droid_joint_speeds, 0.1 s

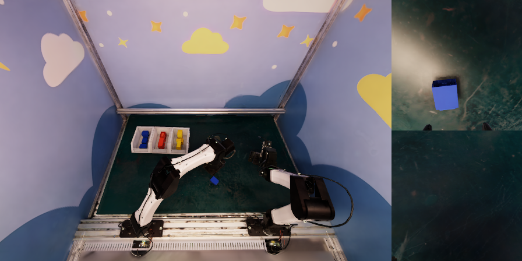R joints -2 86 29 20 10 8, 369 -350 63, 76 -20 -62, -27 -96 -1, 97. L joints -54 126 112 -71 0 -95, 259 -54 95, 5 -5 -100, 66 -75 7, 40. Camera -113 48 908, 63 -1 -78, -1 -100 0

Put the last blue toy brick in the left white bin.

[0.00, 0.00, 0.00, 0.00, 0.00, 0.00, 0.01, -0.09, 0.11, 0.14, -0.06, -0.02, -0.17, 0.60]
